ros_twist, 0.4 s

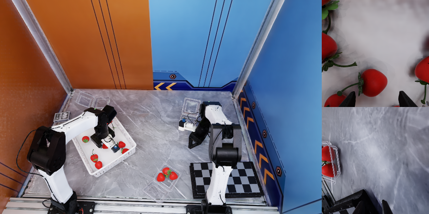R 300 -243 79, -31 38 -87, 74 -47 -47, 22. L 310 217 59, -2 13 -99, -77 63 10, 54. Camera -141 -108 920, 64 3 -77, 3 -100 -1

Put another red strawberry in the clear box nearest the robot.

right_twist: {linear: {x: 0.000, y: 0.000, z: 0.000}, angular: {x: 0.00, y: 0.00, z: 0.00}}
right_gripper: {position: 0.022}
left_twist: {linear: {x: -0.001, y: 0.005, z: -0.025}, angular: {x: 0.00, y: 0.00, z: 0.00}}
left_gripper: {position: 0.054}
